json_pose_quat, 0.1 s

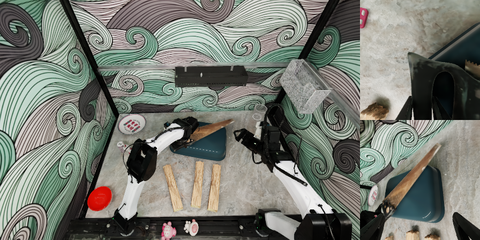R 353 -252 211, 80 27 -54, -16 -77 -62, 93. L 400 97 94, 32 33 -89, 66 -75 -4, 28. Camera -141 35 897, 67 3 -74, 1 -100 -3
{"right": {"position": [0.353, -0.252, 0.211], "rotation": [0.264, -0.849, 0.218, -0.402], "gripper": 0.093}, "left": {"position": [0.400, 0.097, 0.094], "rotation": [0.100, -0.911, -0.338, -0.215], "gripper": 0.028}}

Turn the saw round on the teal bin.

{"left": {"position": [0.398, 0.096, 0.095], "rotation": [0.099, -0.913, -0.334, -0.211], "gripper": 0.039}}
